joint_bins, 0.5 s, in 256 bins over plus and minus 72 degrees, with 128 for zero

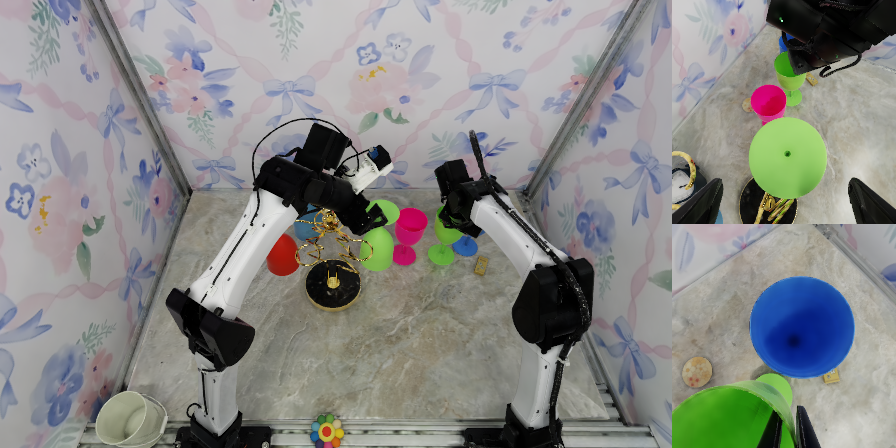R joints 15 116 108 -59 29 49, 476 -265 175, 42 -39 -82, -65 -76 2, 12. L joints -31 112 133 -67 21 22, 384 0 345, 35 -65 -68, -88 -47 0, 92. Camera -110 62 902, 62 1 -78, 1 -100 -1

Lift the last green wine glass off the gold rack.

129 127 124 133 127 129 0 127 129 124 133 128 127 255
